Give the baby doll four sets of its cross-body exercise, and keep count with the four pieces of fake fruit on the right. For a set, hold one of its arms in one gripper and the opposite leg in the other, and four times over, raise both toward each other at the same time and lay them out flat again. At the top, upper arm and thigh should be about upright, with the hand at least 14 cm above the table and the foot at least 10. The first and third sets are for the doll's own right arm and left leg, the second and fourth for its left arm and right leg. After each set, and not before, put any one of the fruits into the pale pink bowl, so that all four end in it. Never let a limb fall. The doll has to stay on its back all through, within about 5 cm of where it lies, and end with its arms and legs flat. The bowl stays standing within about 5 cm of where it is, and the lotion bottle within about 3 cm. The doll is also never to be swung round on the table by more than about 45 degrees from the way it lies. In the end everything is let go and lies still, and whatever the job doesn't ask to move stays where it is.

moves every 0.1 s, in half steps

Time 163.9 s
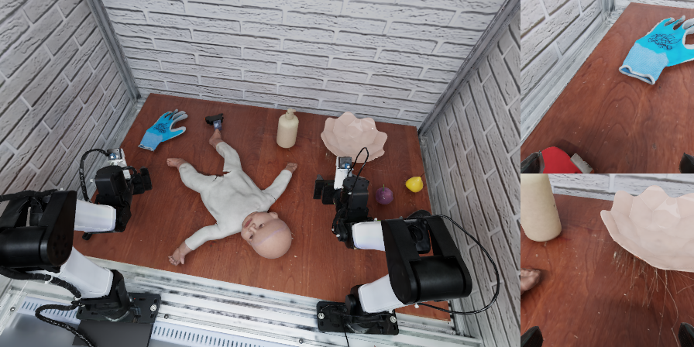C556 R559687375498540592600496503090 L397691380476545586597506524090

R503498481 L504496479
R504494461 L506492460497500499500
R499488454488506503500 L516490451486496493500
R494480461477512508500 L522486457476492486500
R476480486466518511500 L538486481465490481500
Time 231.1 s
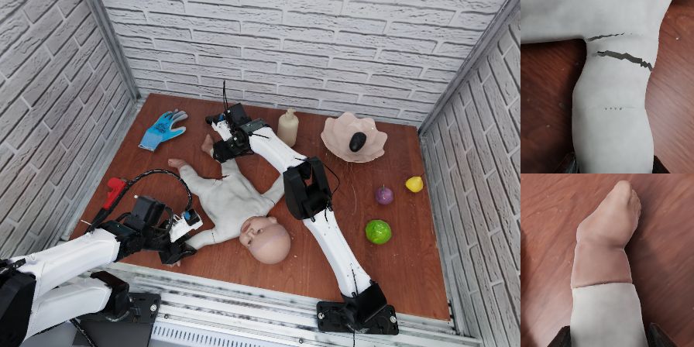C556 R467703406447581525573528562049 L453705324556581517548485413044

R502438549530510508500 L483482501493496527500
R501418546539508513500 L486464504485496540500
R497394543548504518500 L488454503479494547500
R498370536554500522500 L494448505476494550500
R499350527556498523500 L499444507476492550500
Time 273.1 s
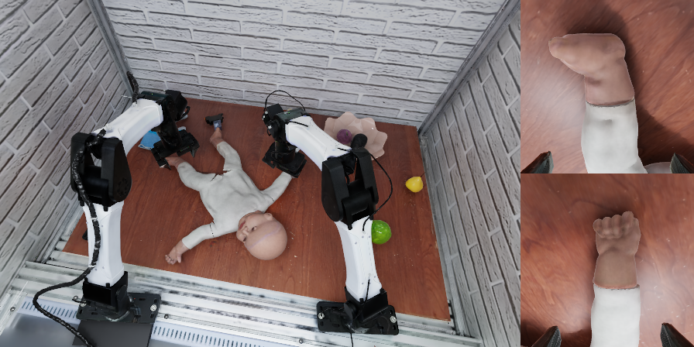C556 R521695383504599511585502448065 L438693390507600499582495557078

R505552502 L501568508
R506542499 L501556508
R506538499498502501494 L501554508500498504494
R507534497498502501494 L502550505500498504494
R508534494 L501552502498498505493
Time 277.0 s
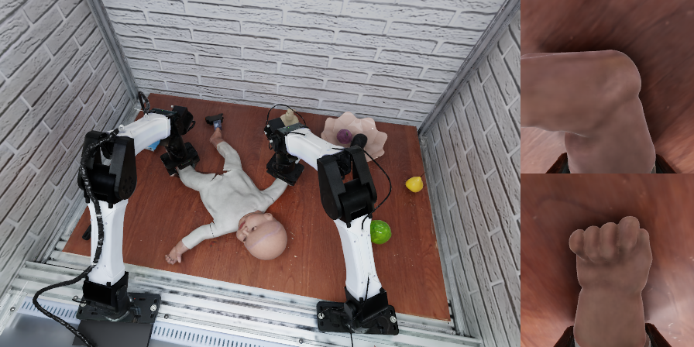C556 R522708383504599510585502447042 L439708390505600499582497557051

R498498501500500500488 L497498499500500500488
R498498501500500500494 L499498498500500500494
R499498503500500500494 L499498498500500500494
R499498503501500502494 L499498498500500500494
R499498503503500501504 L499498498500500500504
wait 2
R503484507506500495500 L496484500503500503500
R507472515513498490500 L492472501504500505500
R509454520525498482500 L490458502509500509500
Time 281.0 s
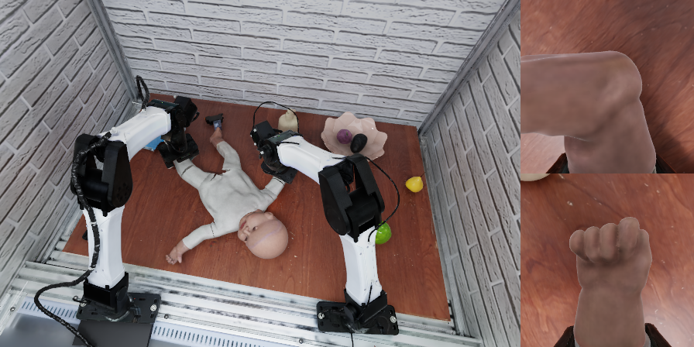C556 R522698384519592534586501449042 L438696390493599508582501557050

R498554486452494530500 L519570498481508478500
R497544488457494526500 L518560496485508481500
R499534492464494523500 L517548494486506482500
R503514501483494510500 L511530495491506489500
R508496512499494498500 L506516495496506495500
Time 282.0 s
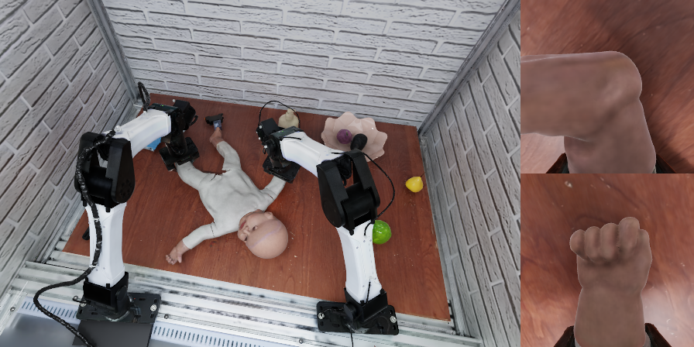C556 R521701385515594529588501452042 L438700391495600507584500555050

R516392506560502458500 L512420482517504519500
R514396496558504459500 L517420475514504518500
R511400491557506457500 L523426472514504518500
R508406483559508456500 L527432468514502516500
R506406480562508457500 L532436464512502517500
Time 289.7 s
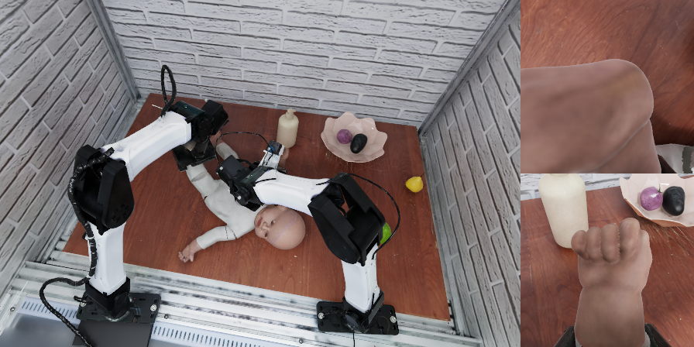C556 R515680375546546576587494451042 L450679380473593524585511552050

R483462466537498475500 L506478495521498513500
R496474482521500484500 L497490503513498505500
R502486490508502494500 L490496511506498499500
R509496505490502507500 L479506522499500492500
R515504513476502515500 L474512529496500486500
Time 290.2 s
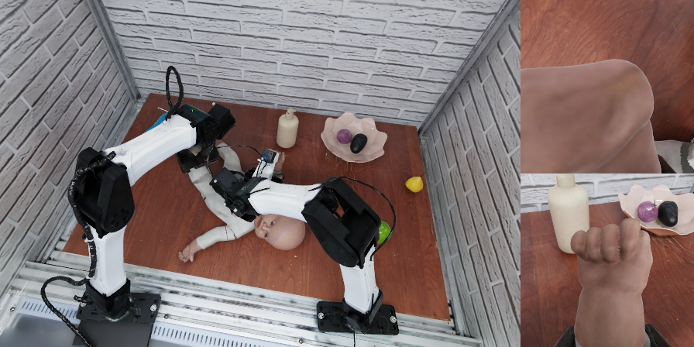C556 R514680373547539579587493451042 L452678378470592527584512553050

R517514523462500523500 L466520542492500482500
R519524529452498530500 L460528548489502481500
R516536526447494534500 L458534554490504483500
R512546521445492538500 L457540556493506484500
R505556515443492539500 L460546557493508485500
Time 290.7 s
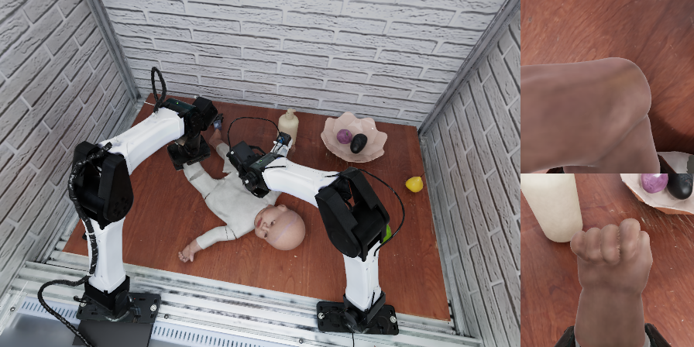C556 R520682380543560567586496449042 L447684382481597516583507555050

R500566511441490540500 L461552555493508484500
R494576505441490540500 L467554550493510484500
R486580498440488542500 L470558546495508485500
R478582486440488542500 L474558540496508486500
R472580475439486545500 L477556537496506486500
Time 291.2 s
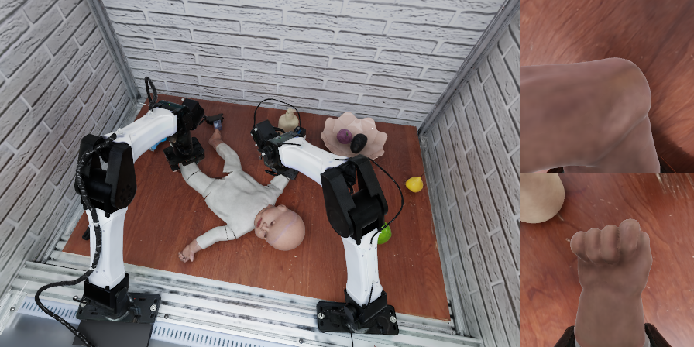C556 R526694388528585544585499447042 L443696386495600504584503554050

R466574469438486543500 L479552531496504486500
R463566462439486545500 L481550526496504486500
R461552463445486540500 L480538524499502487500
R460540465454486534500 L479528522502502490500
R465516476472486521500 L474510525507502497500
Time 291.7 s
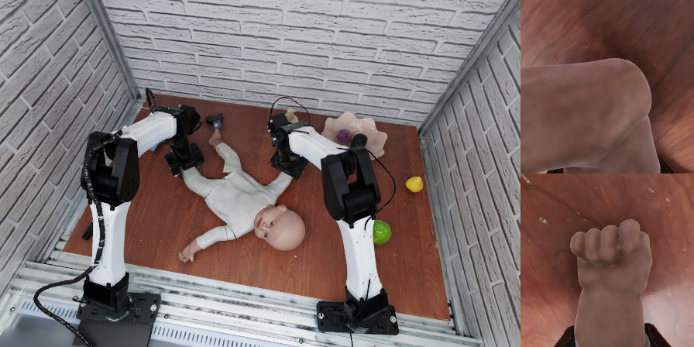C556 R527704389510597521585502447042 L443705386503600496584500554050

R472498486489486509500 L469496529512504503500
R476474491506488495500 L467480530517504510500
R478456495520490487500 L464464532522504514500
R479436492533492476500 L463446530526504519500
R481416487542494472500 L466428526530504524500
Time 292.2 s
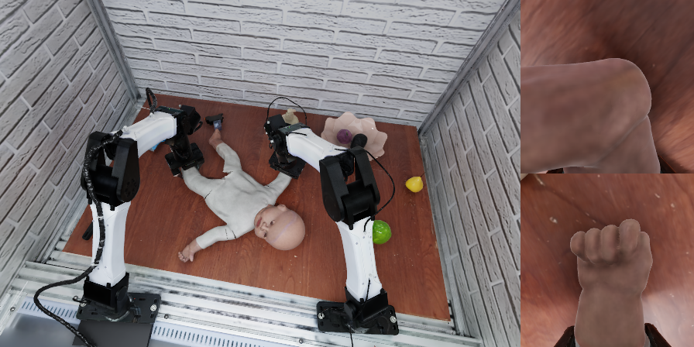C556 R526702389516595528587500450042 L443704387501600497585500553050

R480402480548494470500 L469410523534502527500
R479400477550496469500 L473402514534502527500
R474404472550496469500 L481404506531500526500
R473410468549496467500 L487408499530500524500
R471416465549496467500 L493416494528500525500
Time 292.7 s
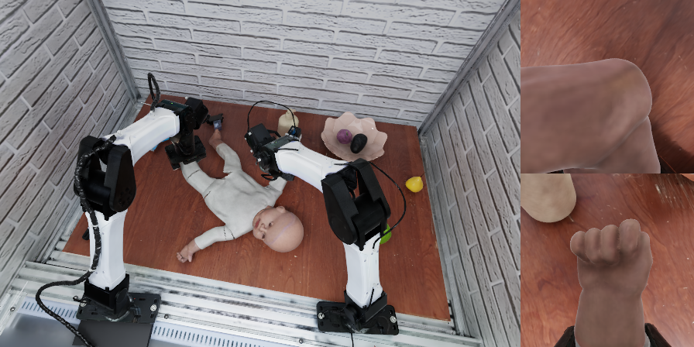C556 R523688385533577554587497451042 L444691386488599511586505552050

R468420462549496467500 L500420489528498523500
R467426460551496466500 L504430485528498523500
R466430458551496466500 L510438483527498521500
R467440456551496466500 L510448483527498521500
R470446457549496467500 L512456482524498520500
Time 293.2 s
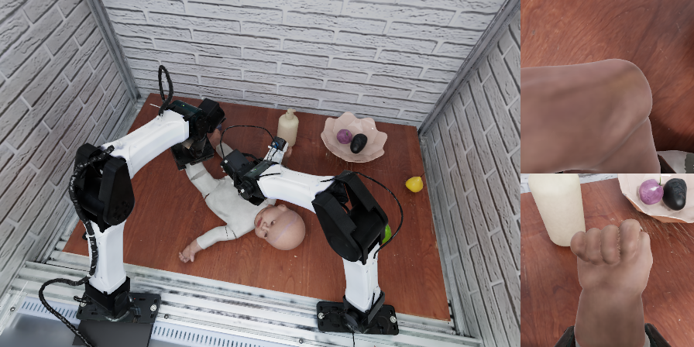C556 R517680377546550574587494450042 L449681381475594523585510552050

R472456462542496472500 L508468488520498515500
R476466467535498476500 L505478491516498512500
R489478481518500487500 L496490502511498506500
R496488491506500495500 L489496509507500501500
R504500505488500508500 L479506521501502493500
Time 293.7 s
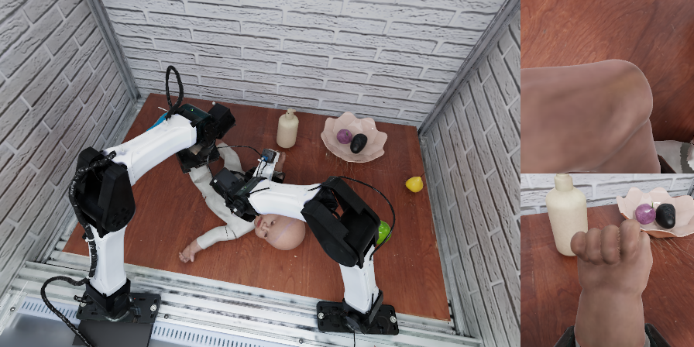C556 R514679373548536580587493451042 L452678378470591527584511554050

R510508513474500516500 L471512528497502488500
R512518523461498526500 L464522538491502484500
R515528528451496533500 L458530543488502483500
R511542526446494537500 L455538551488504483500
R506552519442490541500 L455544555491506484500
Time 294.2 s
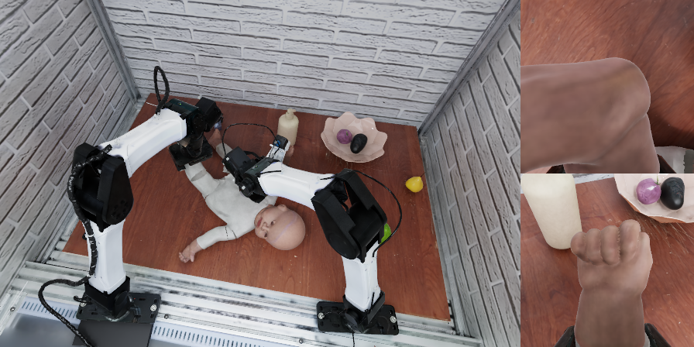C556 R519682380545556569585495448041 L448683381481597517583507555050

R499562513442490541500 L459552556492508486500
R496572511440488542500 L461556555493508485500
R492580506440488542500 L464560547493510485500
R486584502438488543500 L466560542493510485500
R475566487452486535500 L472542535498508490500
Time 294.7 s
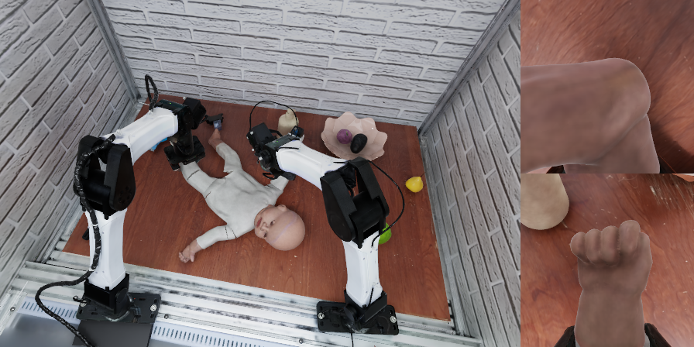C556 R526692387532581549585498447041 L443694386492600506584503555050

R468562477452486535500 L476540530499508492500
R465554472456486533500 L477538528500506491500
R465550470457486530500 L475534527501506493500
R462550469457486530500 L478534523499506494500
R460544465460486529500 L479532521501506493500
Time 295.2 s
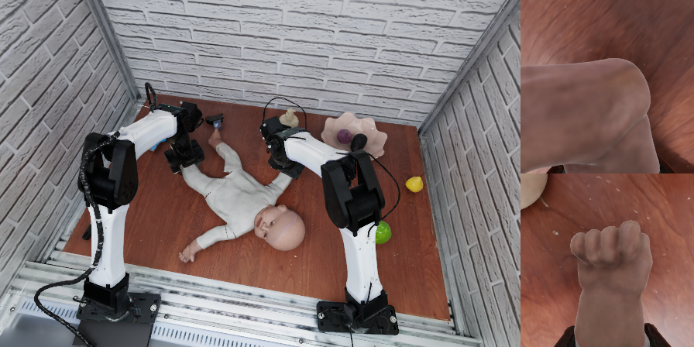C556 R528699389522591535585500447041 L443700387498600501584501554050

R460536465462486528500 L479528521502504495500
R458532464466486526500 L476524520502504495500
R460524463469486523500 L477520521503504497500
R461522467470488522500 L476520520503504497500
R464520468470488522500 L476520520503504497500
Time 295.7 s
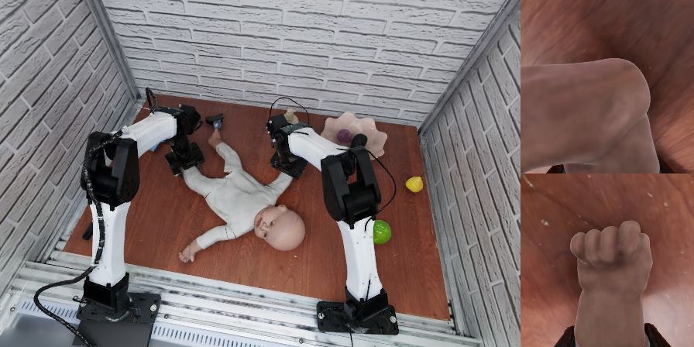C556 R527704389512597523585501448041 L443705387503600497584499554050

R465520470470490522500 L474518520505504498500
R465514470475490518500 L476514520505504498500
R465510470481490515500 L476510520506504499500
R466504469485492511500 L474508520507504501500
R466504469487492510500 L474508520507504501500
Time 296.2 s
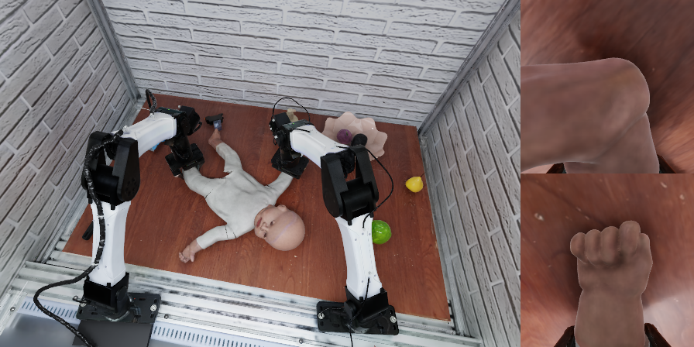C556 R527706390508598517586502449041 L443706387505600496584498554050

R468504468487492510500 L474508520507504501500
R468504468487492510500 L474506520507504501500
R469504470487494510500 L476506520508504503500
R469504470487494510500 L477504517508506503500
R470504472489494509500 L479500516509504505500
R477502484493496508500 L481498515507502506500
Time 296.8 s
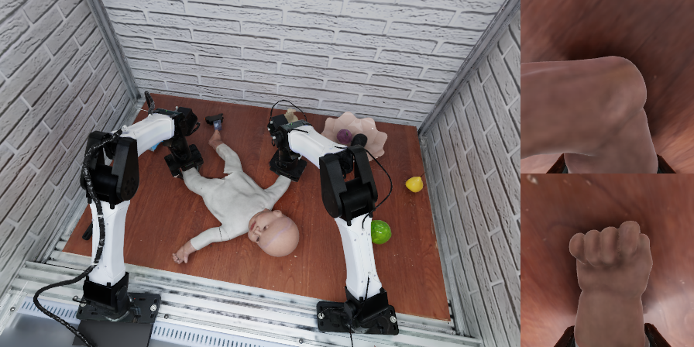C556 R524707385505599511588501453041 L442707387507600496586496551050

R487500499 L486494513505498506500
R496498515506504504500 L489494509505496506500
R502496523509506500500 L493494508505496506500
R502494523511506500500 L493494508504496505500
R502494523511506500500 L494496507504496505500
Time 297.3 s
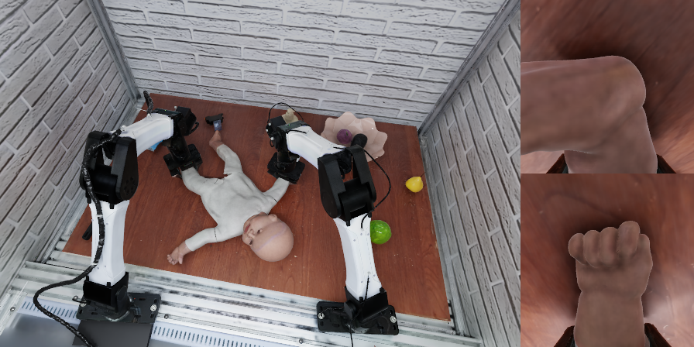C556 R523707383503600507589501454041 L442707388507600496586496551050

R504494523511506500500 L494496507504496505500
R504494518508506499500 L494494507504496505500
R502494519509504500500 L496496506
R504494518509504500500 L496496506
R503494516508504499500 L498496505
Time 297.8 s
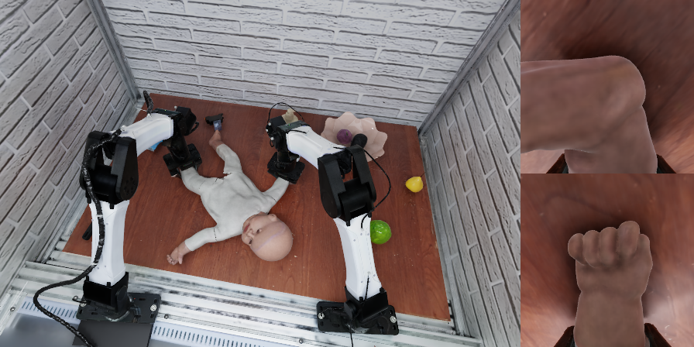C556 R523707383503600508588501453042 L441707388505600497586497551050

R503496516506502499500 L498496505
R502496514506502499500 L499496503
R502496514506502499500 L501496502
R504496514
R503496512
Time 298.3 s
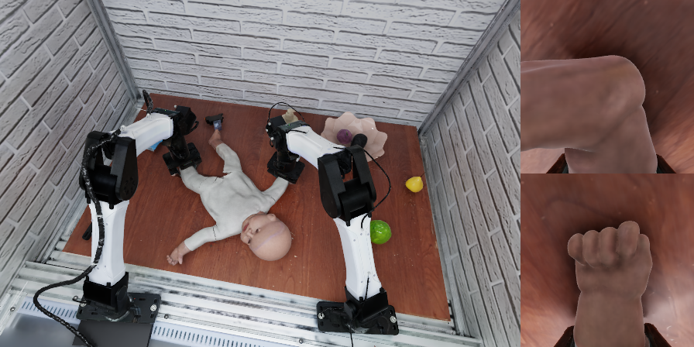C556 R523707383503600508587502451042 L440707389504600499585497552050

R503496512 L503500497
R503496512 L503500497
R503496512 L503500497
R503496512504498500518 L505500496497502499518
R502496510504498500518 L505500496497502497518
R503498501502498499511 L506500493496504495512
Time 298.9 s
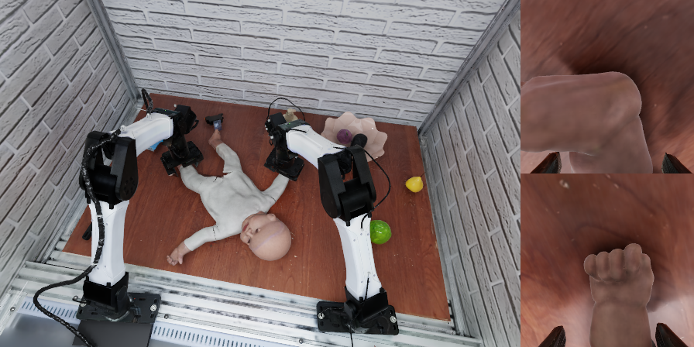C556 R521706388502599516587506451058 L439707391501600502584498554067

R508508474489496496500 L513500485492506493500
R509510467486496498500 L513500485491506491500
R509510467486496498500 L513500485491506491500
R511484460486496498510 L508474479492506493511
R510458454488496499510 L502450475496504495511
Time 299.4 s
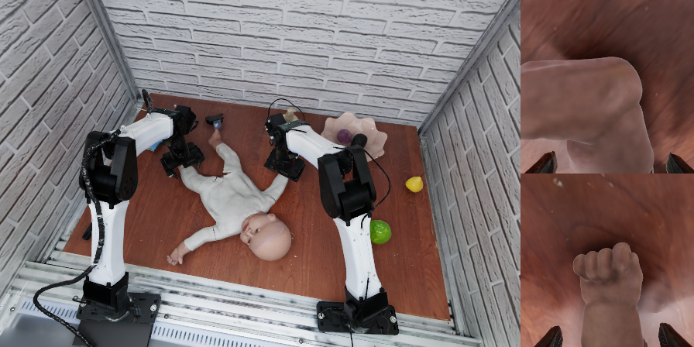C556 R522706387503599515587505451063 L440707389504600499585497553073

R507428462491496500506 L498428481499502498505
R502404475 L499410492
R505394487503502501500 L503408501505510498500
R509394490506504499500 L503416501507520497500
R530414478508508494500 L505436482509532496500
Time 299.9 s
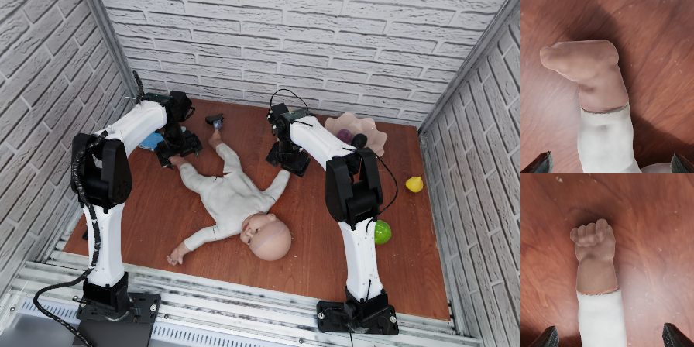C556 R524693383505599512587502451068 L441691389506600503587494548078

R544432471509512491500 L508450468513540494500
R559452460510514489500 L509466452516546493500
R566468451510514489500 L512478444520548491500
R570478451512516488506 L516490442524550489500
R572480459517518490506 L518494448527552488500
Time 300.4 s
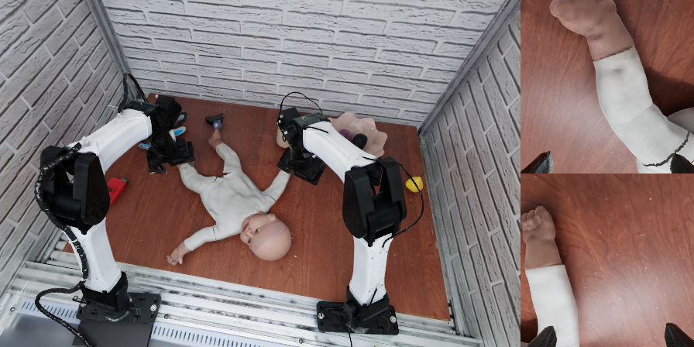C556 R533687373512598513585497447071 L439685378509599507595489528078

R568480465522516490507 L524496450530552489500
R568482465522516490500 L527496453532554488500
R567482468522516490506 L527496453532554488495
R567484468522516490500 L526496451531554486495
R569486467521516488505 L526496451531554486500
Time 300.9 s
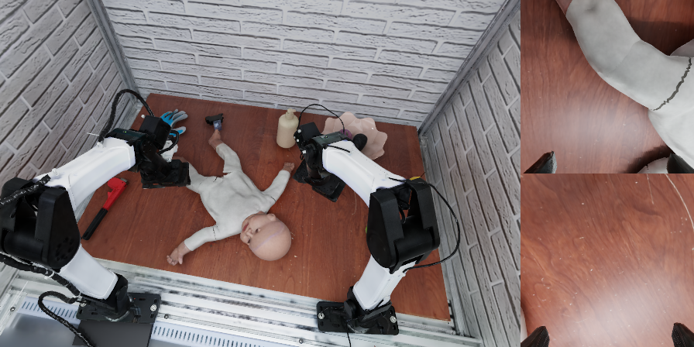C556 R548686361520596520579496439082 L440684362520596517598481494073

R570486464521516488500 L527498448531554486500
R568486465521516488505 L527498448529554487500
R570486464521516488500 L528498446529554487500
R570486464521516488500 L527498444529554487500
R569488463518516487500 L526500440529554487500
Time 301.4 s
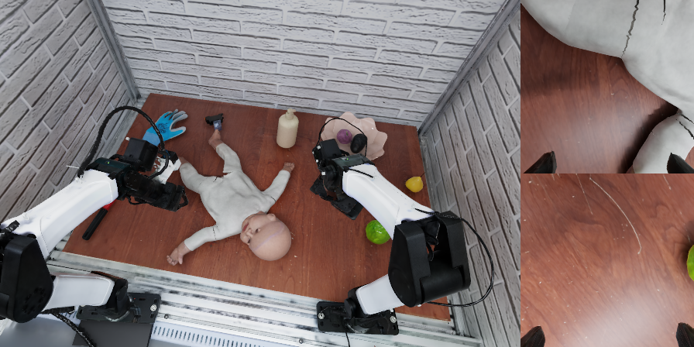C556 R561685351529592525573496432087 L442684348532592524590478463073

R569488463518516487500 L526500440529556487500
R568490461518514487500 L528500439527556488500
R570490460518514486500 L526500440527556486500
R569490458518512486500 L523500439527556486500
R547490477513508490500 L521500458519542489500
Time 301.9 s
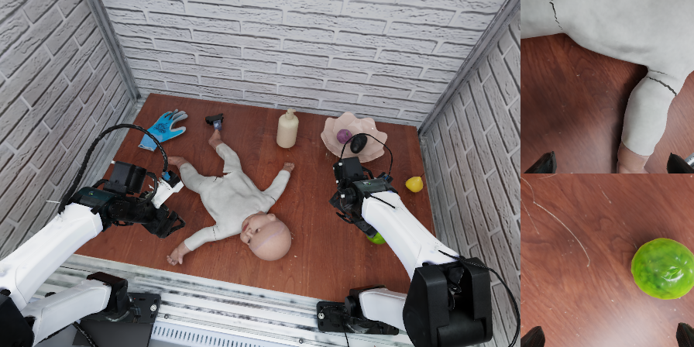C556 R573685341537588530566498425087 L444683335545586526573481435073

R544492480510506489500 L517502460517538490500
R540494482510506489500 L515504460513534490500
R544496476510506489500 L514506457513534490500
R533492485509504491500 L512504468507526492500
R527492492509504491500 L513504475507524492500
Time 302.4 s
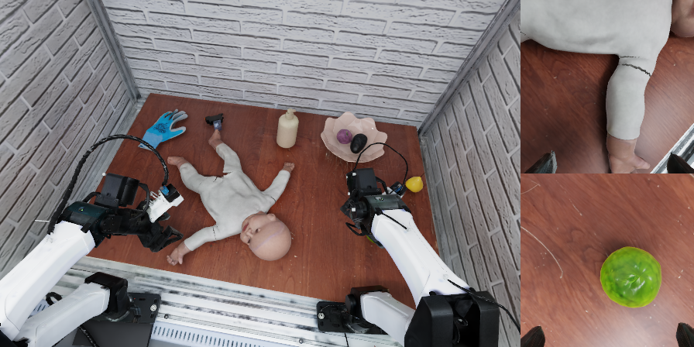C556 R580684336542585532562498422087 L445683329552582525560486422073

R524494494507502492500 L512506477506522493500
R524498489506504493500 L509508476506520493500
R525494491508504494500 L510506478506518493500
R522494495508502494500 L510506478504516494500
R521496493506502493500 L509506481503516492500
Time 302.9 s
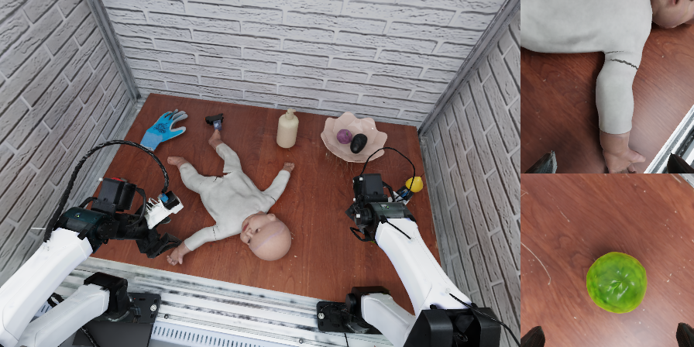C556 R583685333544584532561499421087 L445683326554580524554488416073

R519494494506502493500 L509506481503516492500
R518494496506502493500 L510508483501514493500
R515494500506502495500 L511506486501512493500
R511494504505502496500 L511506491499510494500
R509496505505500496500 L510506493499508494500
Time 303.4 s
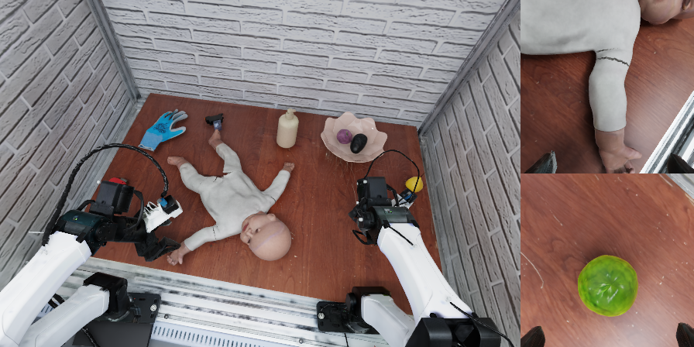C556 R585684332546583533560498420087 L445683323557579522549490413073

R507496506 L508506494499506494500
R506496504 L508506494498504495500
R504496505 L507504497
R503496503 L505500502
L503500503
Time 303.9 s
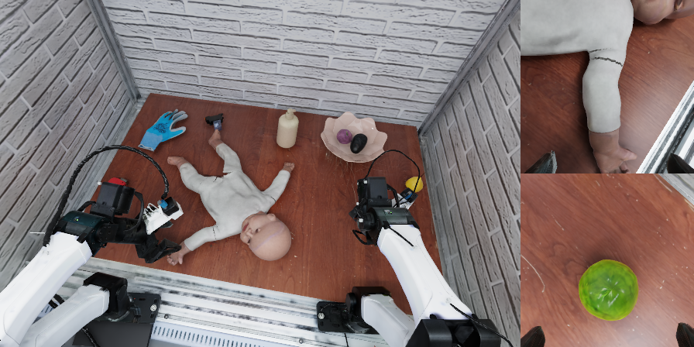C556 R586684332547582534560499420087 L446684322558579520547488413073

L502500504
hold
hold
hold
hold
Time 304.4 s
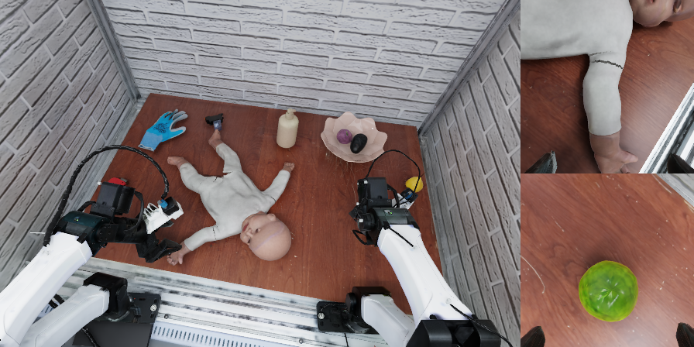C556 R586684332547581534560499420087 L446683323559578521546488412073

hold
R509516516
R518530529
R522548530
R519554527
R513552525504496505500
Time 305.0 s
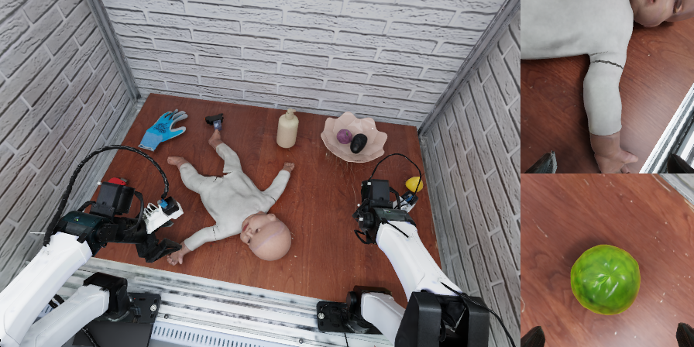C556 R591692334550581530558495418087 L446683323559578521547488412073

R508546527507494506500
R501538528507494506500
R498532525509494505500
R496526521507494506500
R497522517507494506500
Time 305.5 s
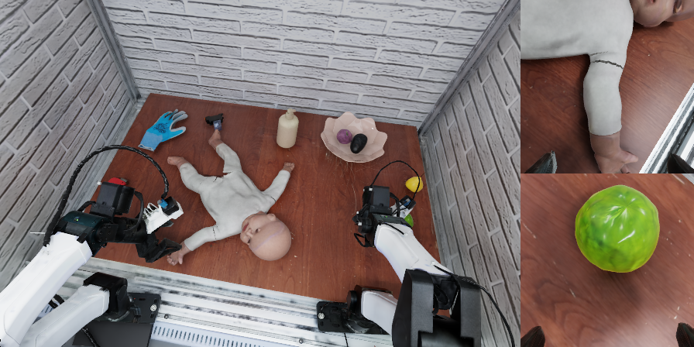C556 R593699335549581532558496419087 L446683323559578521547488412073

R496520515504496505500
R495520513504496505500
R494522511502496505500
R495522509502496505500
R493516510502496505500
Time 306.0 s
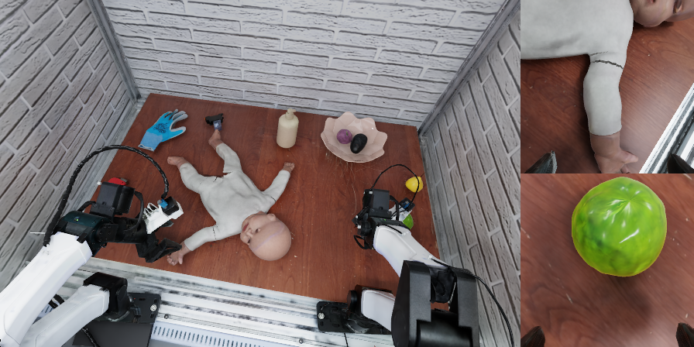C556 R594702335549581533558497419087 L446683323559578521547488412073

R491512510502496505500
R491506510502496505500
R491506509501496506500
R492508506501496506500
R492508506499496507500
